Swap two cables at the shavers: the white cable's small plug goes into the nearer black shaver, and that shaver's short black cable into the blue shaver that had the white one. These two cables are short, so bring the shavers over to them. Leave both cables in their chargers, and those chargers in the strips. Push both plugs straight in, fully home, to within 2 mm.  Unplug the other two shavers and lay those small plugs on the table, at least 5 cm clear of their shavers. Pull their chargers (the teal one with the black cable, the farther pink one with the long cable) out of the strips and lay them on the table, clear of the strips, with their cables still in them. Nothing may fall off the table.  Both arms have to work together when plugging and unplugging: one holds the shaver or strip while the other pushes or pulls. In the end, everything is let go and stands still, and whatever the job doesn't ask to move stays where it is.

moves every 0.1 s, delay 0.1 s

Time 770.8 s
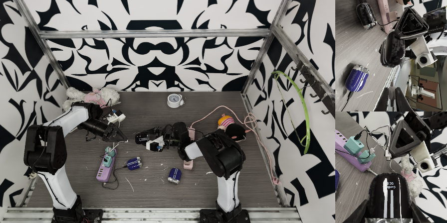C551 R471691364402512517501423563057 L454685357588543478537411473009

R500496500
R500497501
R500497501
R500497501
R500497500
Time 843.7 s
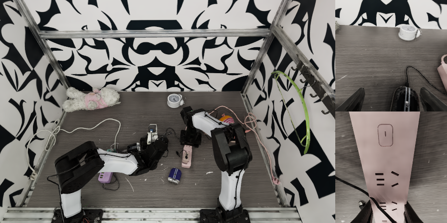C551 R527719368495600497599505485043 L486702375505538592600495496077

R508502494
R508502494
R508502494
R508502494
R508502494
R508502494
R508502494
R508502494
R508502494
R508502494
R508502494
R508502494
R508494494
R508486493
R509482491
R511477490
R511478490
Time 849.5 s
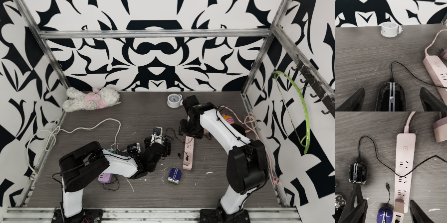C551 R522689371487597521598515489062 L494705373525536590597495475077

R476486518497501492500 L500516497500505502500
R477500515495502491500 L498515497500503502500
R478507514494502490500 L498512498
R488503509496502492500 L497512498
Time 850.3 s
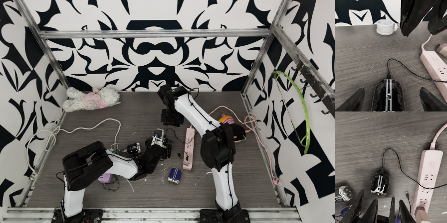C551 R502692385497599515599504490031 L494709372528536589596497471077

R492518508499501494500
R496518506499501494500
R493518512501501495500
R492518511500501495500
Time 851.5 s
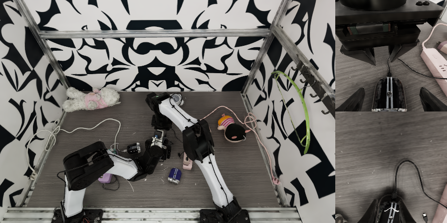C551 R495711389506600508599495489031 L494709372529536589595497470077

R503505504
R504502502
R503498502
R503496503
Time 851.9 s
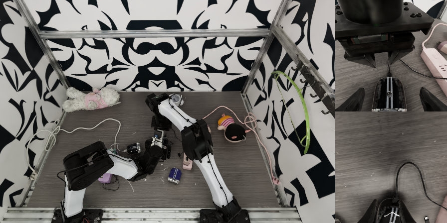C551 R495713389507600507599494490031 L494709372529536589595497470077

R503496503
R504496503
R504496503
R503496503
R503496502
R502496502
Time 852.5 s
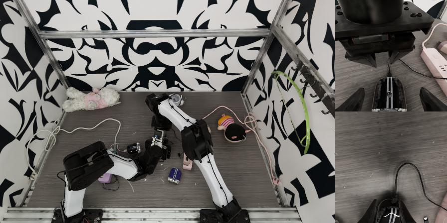C551 R495713389508599508599493490031 L494709372529536589595497470077

R501497501
R501497501
R501497501
R500497501
R501497500
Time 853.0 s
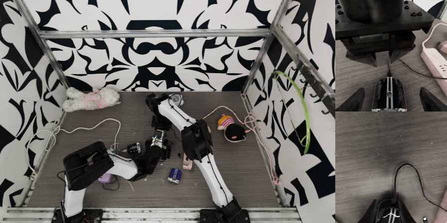C551 R496713390508599508599492489031 L494709372529536589595497470077

R501498500
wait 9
L499510501499500502500
L498519502497499504500
L498526502496499505500
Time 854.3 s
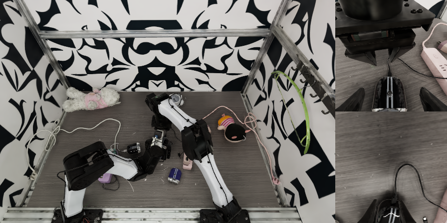C551 R495713390508599508599492490031 L494711372528537588596498470077

L498529502496499506500
L500523503497499504500
L502515504498499502500
L503507505
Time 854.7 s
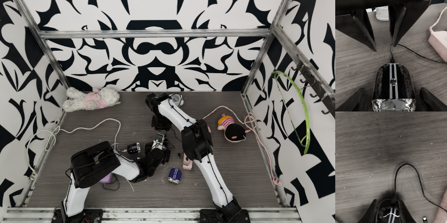C551 R496713389509599508599492490031 L493720371525543587595503470077

L503501506
L503499505501499499460
L503499505501499499460
L503499505501499499460
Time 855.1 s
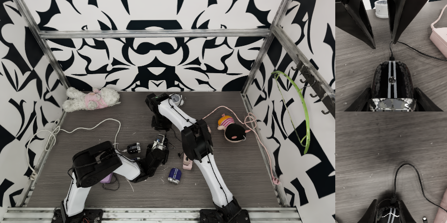C551 R496713389509599508599492490031 L493720371525544586595504470057

L503499505501499499460
L502499504501499499460
L501499503500499499460
hold
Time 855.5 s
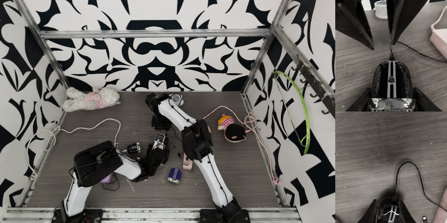C551 R496713390508599508599492490031 L494720372525543587596503471057

hold
L500494501500498499490
L500489502500496499490
L500487505500492500490
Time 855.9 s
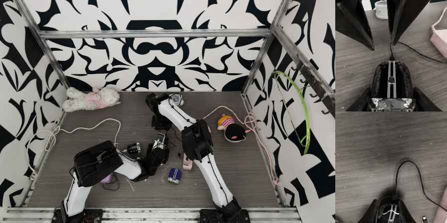C551 R496713390508599508599492490031 L494720372524543587596503472057

L500485507501488499490
L499486509501486499490
L497491509501484499490
L497500504501489500490
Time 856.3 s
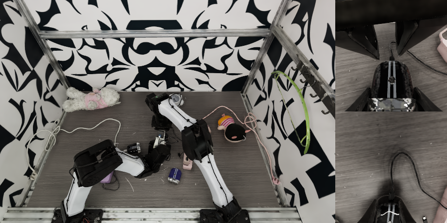C551 R496713390508599508599492490031 L494716377514543589599502484057

L496507499500493501490
L495508497500496502490
L498505497
L501504497
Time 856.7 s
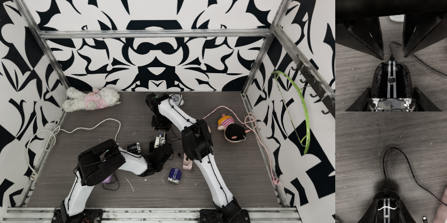C551 R496712390508599508599493490031 L493720377508544589599504489057

L502502497
L502500497
L502500497
L502499497
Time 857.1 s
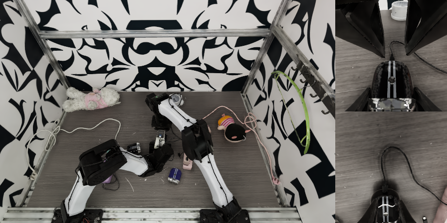C551 R496712390508599508599492490031 L492720377507543590599504490057

L502499497
L502499497
L502499497
L502499497
L501499498
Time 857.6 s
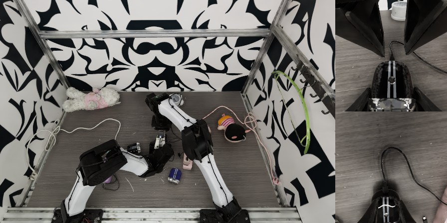C551 R496712390508599508599492490031 L493720376507543590599504490057

hold
hold
hold
R500500504499501499500
R499500509499502499500
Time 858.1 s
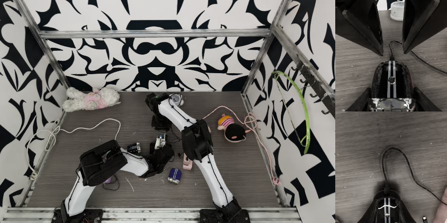C551 R496712389509599508599492490031 L493720376507543590599504490057

R498501510
R500511505498502498500
R505529498494502496500
R505537498493501495500
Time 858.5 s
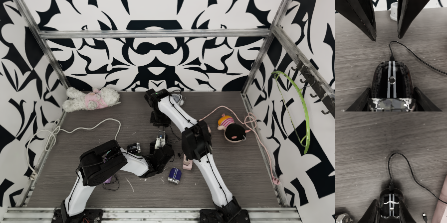C551 R494708392507599510599494489031 L493720376508543590599503490057

R503536499494501496500
R503536500494501496500
R502533501495502496500
R502531501496502497500
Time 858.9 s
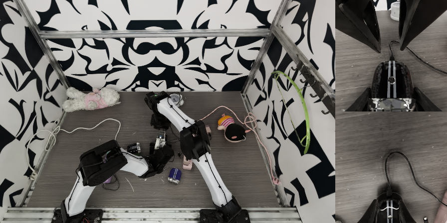C551 R495714391509599506599491490031 L493720376508543590599503490057

R502526502496501497500
R502523502497501498500
R501524502497501498500
R502525501497501497500
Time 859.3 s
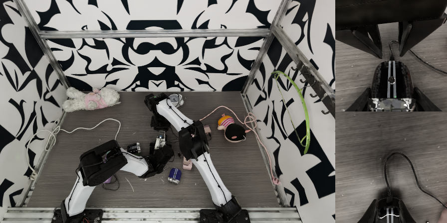C551 R495716391510599505599490490031 L493720376508543590599503490057

R501524499497502498500
R501522496497501498500
R500519497498501498470
R500516498499501499470
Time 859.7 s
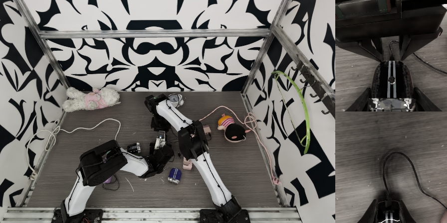C551 R495720390512599503599489490013 L493720376508543590599503490057

R500512499499502499488
R501512499499502499494
R501511499499502498494
R502511500499502498494
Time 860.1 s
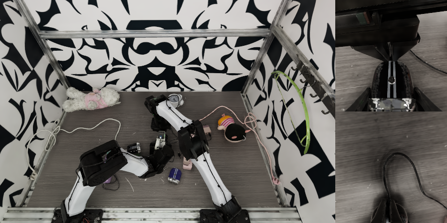C551 R495720390511599503599489489008 L493720376508543590599503490057

R502511500
R502511500
R501511500
R501511500
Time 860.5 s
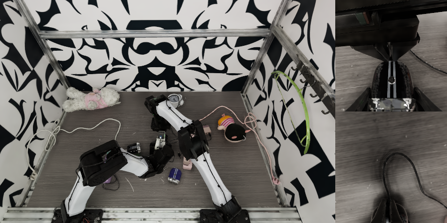C551 R495720390511599503599489488008 L493720376508543590599503490057

R502510500
R502510500
R502510500
R501510500
R501510500
R501510500
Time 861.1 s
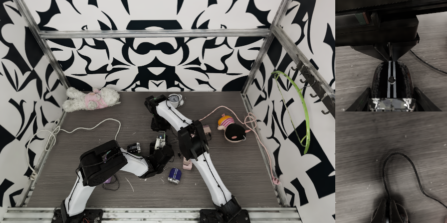C551 R495720390512599503599489488007 L493720376508543590599503490057

R502510500
R502510500
R502510500
R501510500
R502508509503500499494 L495519492495502506490
R502506518506501500494 L490537484489504511490
R503504527510501500494 L485549478485506516490
R502502533514501500494 L480561471482507520490
R503500539516502501494 L480562469481507520490
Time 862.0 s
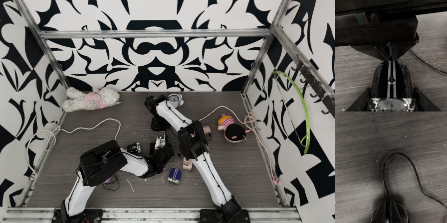C551 R495720391512599503599489488007 L493720376508543590599503490057

R503498545519503501494 L480562468481508520490
R503496549520503501494 L480561469481507520490
R504495553522503501494 L480561469481507520490
R504494555523504501494 L480561469481507520490
R504493557524504501494 L480561469481507520490
R504493558524504502494 L480561469482507520490
R504493557524504502494 L480560470482507520490
R506485541520507503494 L481555474483506518490
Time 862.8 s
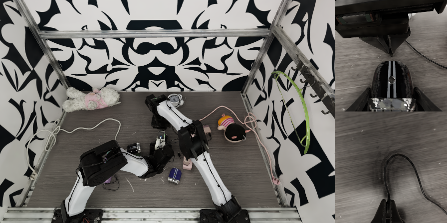C551 R497722401512598517598491483007 L493720376507542590599504490057

R503472527518510503494 L483550479485505516490
R506474521518515502494 L487538485489504512490
R506475518520518502494 L492525492493502508490
R508477516520521501494 L495516496496501504490
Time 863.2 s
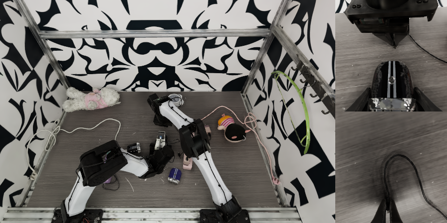C551 R499722405516595526595492470007 L493720376507542590599504490057

R509478515520522500494 L498507500498501502490
R510479515519523499494 L500503500499501501490
R511480512519523498494 L501500501500501499490
R512482510518523497494
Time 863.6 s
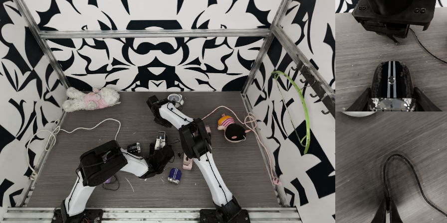C551 R502722408524591535586496450007 L493720376507542590599504490057

R513483509517524497494
R512486507515522496494
R510490506514521495494
R507496504509514495494 L502500500
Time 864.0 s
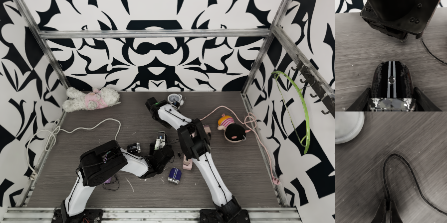C551 R506721410536584540573501432007 L493720376508542590599503490057

R505501501504508496494 L502500500
R505502499501504497494
R503501498
R502501498
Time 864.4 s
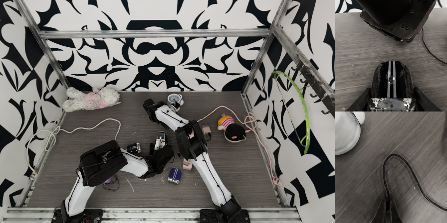C551 R506721411542581542568503427007 L493720376508542590599503490057

R501501497
R501502497
R501502497
R501501497
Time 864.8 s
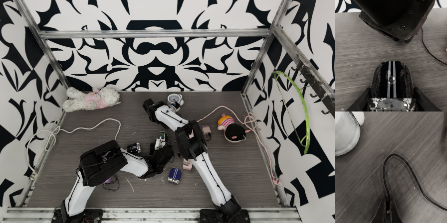C551 R506721411542581542568503427007 L493720376509542590599502489057

R501501497
R501502497
R501501497
R501501497
R501501497
R501501497
R501501497498500500520 L500498500500500501532
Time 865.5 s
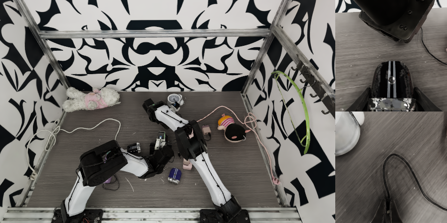C551 R506721411542581542568502427007 L493720376509542590599503489057

R501501497498500500520 L500496500500500500532
R501500498499500500516 L500495500500500500528
R500498501 L500494500
R500482500503499502500 L500482500502499498500
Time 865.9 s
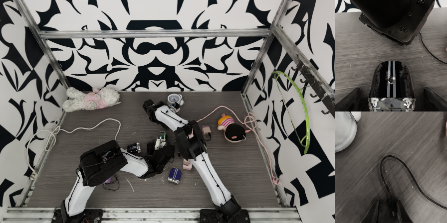C551 R506722410542581540568501427026 L494720376509543590599503489088

R499466499505499504500 L500470500503499495500
R500451492503495506500 L499458500505499492500
R498437489503490510500 L499452499506499491500
R498427486502486512500 L499456498505499492500
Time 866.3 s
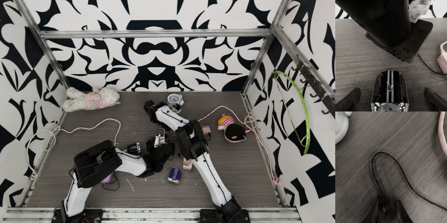C551 R509721403541584534570495429026 L494709376512538592599496489088

R496420488502483515500 L499461498504499493500
R494426490502481516500 L501465489501501496500
R495438486499479514500 L503467481499502498500
R496452482496478512500 L506470471496503500500
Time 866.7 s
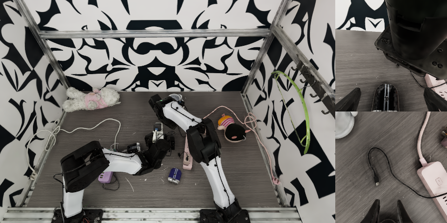C551 R510705396526591532581498441026 L494696376515533593599489488088

R497459480495478511500 L510473464494504501500
R497464478495478511500 L511481460492504503488
R498465477495478510500 L511485459492504503488
R498466477496477510500 L511492458492503502493
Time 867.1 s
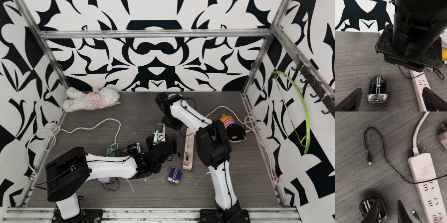C551 R512702386513597520590496458026 L500688364522537590597488481077

R498467478496477510500 L510498456492503502500
R497469487500483508500 L505500470494501502500
R497470487500483507500 L505501471495500502500
R498471484498482507500 L506500469495501501500
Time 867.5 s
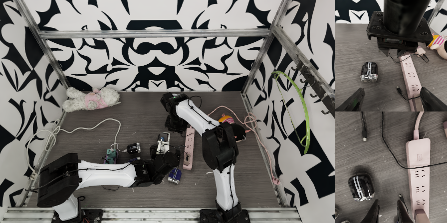C551 R513700378505599510597497474026 L503689352527545585596489475077

R499472489501486506500 L504497476496500500500
R501474486500485506500 L507501472496501500500
R502478483499483505500 L507506471496501499500
R500479488501486505500 L505504479497500499500
